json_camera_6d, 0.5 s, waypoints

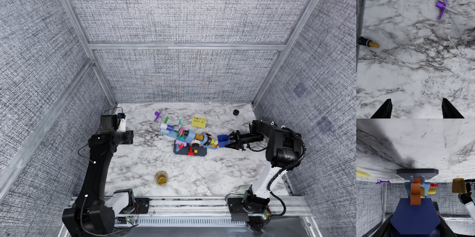R 293 147 896, -84 28 47, -9 77 -63, 48. L -272 92 778, 0 4 100, 100 1 0, 60. Camera 878, 0 -63 -78
{"right": {"position": [0.293, 0.147, 0.896], "rotation": [0.539, 0.568, 0.622, -0.087, 0.772, -0.630], "gripper": 0.048}, "left": {"position": [-0.272, 0.092, 0.778], "rotation": [0.006, -0.999, 0.041, 1.000, 0.005, -0.004], "gripper": 0.060}}

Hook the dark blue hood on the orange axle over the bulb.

{"right": {"position": [0.291, 0.146, 0.892], "rotation": [0.531, 0.575, 0.622, -0.096, 0.770, -0.631], "gripper": 0.034}, "left": {"position": [-0.272, 0.092, 0.778], "rotation": [0.006, -0.999, 0.040, 1.000, 0.006, -0.004], "gripper": 0.061}}
